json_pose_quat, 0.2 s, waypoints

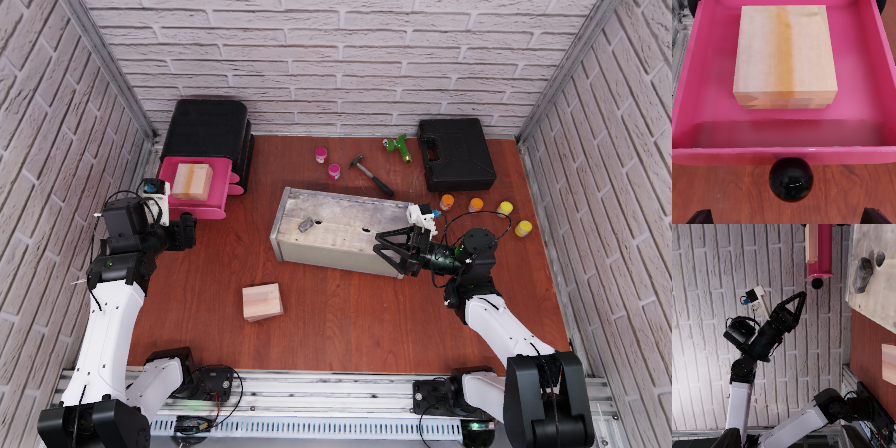R 261 -107 237, 20 98 -1, -3 0 -100, 47. L 310 345 196, 76 3 -65, 3 -100 -1, 71. Camera -94 -28 961, 48 2 -88, 6 -100 1
{"right": {"position": [0.261, -0.107, 0.237], "rotation": [0.702, -0.705, 0.082, -0.062], "gripper": 0.047}, "left": {"position": [0.310, 0.345, 0.196], "rotation": [0.009, -0.910, -0.012, -0.415], "gripper": 0.071}}

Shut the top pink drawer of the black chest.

{"right": {"gripper": 0.048}, "left": {"position": [0.315, 0.345, 0.165], "rotation": [0.010, -0.904, -0.012, -0.428]}}
